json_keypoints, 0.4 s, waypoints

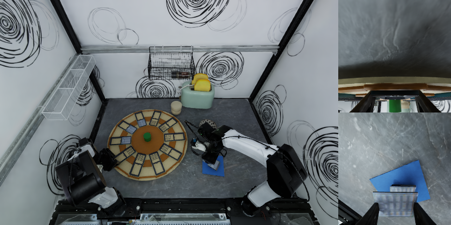R 224 -146 86, 2 1 -100, 85 -53 1, 51. L 233 370 40, 31 -36 -88, 76 65 0, 54. Camera -123 66 885, 64 0 -77, 0 -100 0
{"right": {"points": [221.8, -147.7, 205.6, 193.7, -127.3, 85.4, 253.7, -164.8, 85.8]}, "left": {"points": [194.9, 413.5, 144.9, 260.5, 393.9, 39.7, 204.7, 345.9, 39.6]}}

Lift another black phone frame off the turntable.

{"right": {"points": [215.4, -111.2, 217.7, 195.1, -85.5, 97.7, 235.1, -137.9, 97.8]}, "left": {"points": [195.0, 409.4, 177.0, 256.3, 386.1, 71.6, 207.7, 344.7, 71.9]}}
